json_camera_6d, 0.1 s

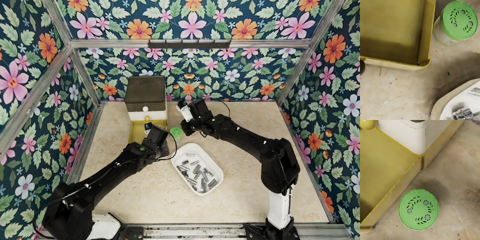R 18 19 901, -46 1 89, 77 -50 41, 13. L -89 126 846, 11 4 99, 95 -29 -9, 47. Camera 884, 0 -63 -78
{"right": {"position": [0.018, 0.019, 0.901], "rotation": [-0.443, -0.869, -0.221, 0.767, -0.495, 0.408], "gripper": 0.013}, "left": {"position": [-0.089, 0.126, 0.846], "rotation": [-0.285, -0.956, 0.073, 0.953, -0.290, -0.088], "gripper": 0.047}}

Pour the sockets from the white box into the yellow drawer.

{"right": {"position": [0.070, 0.058, 0.871], "rotation": [-0.507, -0.860, -0.061, 0.763, -0.481, 0.433], "gripper": 0.023}, "left": {"position": [-0.067, 0.159, 0.819], "rotation": [-0.419, -0.804, 0.422, 0.894, -0.446, 0.039], "gripper": 0.043}}
